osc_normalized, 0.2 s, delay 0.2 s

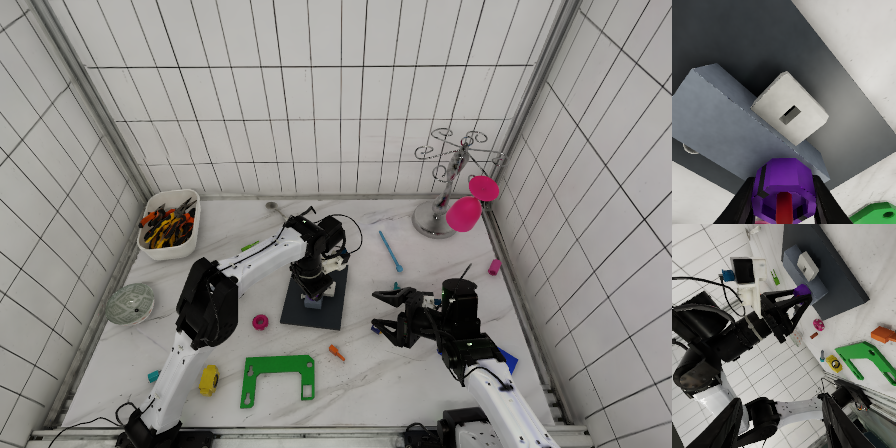R 239 -154 178, 46 82 -34, -59 0 -81, 61. L 351 1 57, -2 -1 -100, -79 -61 2, 37. Camera -126 -65 893, 65 0 -76, 0 -100 -1

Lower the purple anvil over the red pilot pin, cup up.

[0.000, 0.000, 0.000, 0.000, 0.000, 0.000, -0.33, 0.010, 0.006, 0.002, -0.011, 0.001, -0.222, 1.00]
